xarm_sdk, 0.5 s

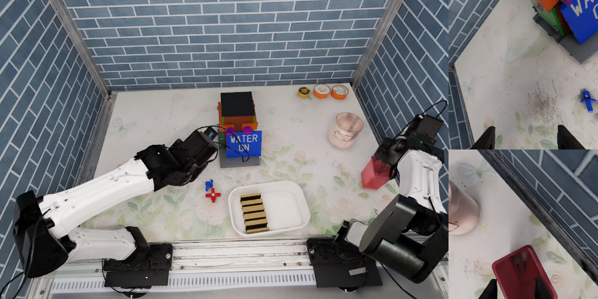R 246 -481 153, 49 -33 -81, -61 -79 -5, 34. L 245 146 199, 72 4 -70, -47 -71 -52, 60. Camera -179 35 836, 57 0 -82, -3 -100 -2
right.set_servo_cartesian([245.7, -480.9, 153.0, -176.4, -36.0, -40.1])
right.set_gripper_position(309)
left.set_servo_cartesian([245.5, 146.0, 199.5, -143.1, -29.5, -53.6])
left.set_gripper_position(550)

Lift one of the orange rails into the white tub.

right.set_servo_cartesian([340.2, -348.3, 177.5, -129.2, -38.5, -58.9])
right.set_gripper_position(388)
left.set_servo_cartesian([271.4, 4.8, 186.9, -102.3, -17.3, -86.7])
left.set_gripper_position(492)
